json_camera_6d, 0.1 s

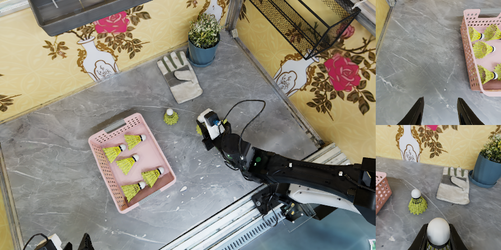R 51 -15 662, -54 -63 55, 80 -59 12, 26. L -288 310 504, -36 -38 85, 88 -45 17, 44. Camera 754, 1 -34 -94
{"right": {"position": [0.051, -0.015, 0.662], "rotation": [-0.253, -0.506, -0.824, 0.800, -0.588, 0.116], "gripper": 0.026}, "left": {"position": [-0.288, 0.310, 0.504], "rotation": [-0.318, -0.807, -0.499, 0.878, -0.449, 0.168], "gripper": 0.044}}

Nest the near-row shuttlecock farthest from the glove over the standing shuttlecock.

{"right": {"position": [0.045, -0.034, 0.633], "rotation": [-0.095, -0.462, -0.882, 0.828, -0.528, 0.188], "gripper": 0.021}, "left": {"position": [-0.288, 0.310, 0.504], "rotation": [-0.317, -0.807, -0.499, 0.878, -0.448, 0.167], "gripper": 0.045}}
